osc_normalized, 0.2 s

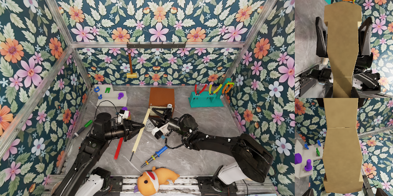R 279 41 268, 44 89 13, 12 -20 97, 71. L 195 99 289, 32 -92 -23, 11 -20 97, 20. Camera -119 66 889, 64 1 -77, 0 -100 -1

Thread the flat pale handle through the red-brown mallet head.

[0.014, 0.034, 0.004, 0.000, 0.000, 0.000, -0.54, 0.000, 0.000, 0.000, 0.000, 0.000, 0.000, 1.00]
